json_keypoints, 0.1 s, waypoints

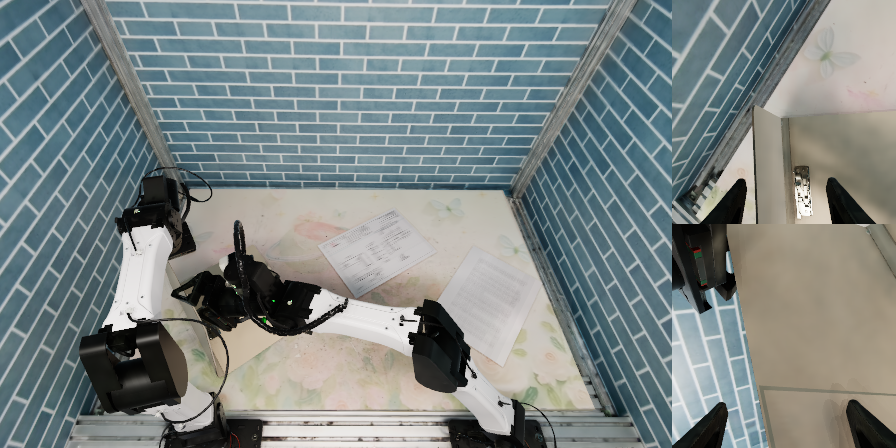R 202 337 232, 13 93 -34, -5 -33 -94, 81. L 343 433 214, 34 39 -86, 54 -82 -16, 57. Camera -130 55 896, 63 -1 -78, 0 -100 1
{"right": {"points": [186.8, 225.5, 271.9, 205.1, 354.1, 279.2, 199.8, 320.7, 184.2]}, "left": {"points": [302.1, 386.5, 316.4, 363.8, 401.2, 207.4, 321.7, 465.0, 219.7]}}

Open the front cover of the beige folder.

{"right": {"points": [188.7, 225.4, 272.8, 205.4, 354.1, 278.6, 200.7, 320.4, 184.9]}, "left": {"points": [301.5, 383.6, 314.0, 368.9, 403.7, 209.3, 324.7, 466.5, 221.8]}}
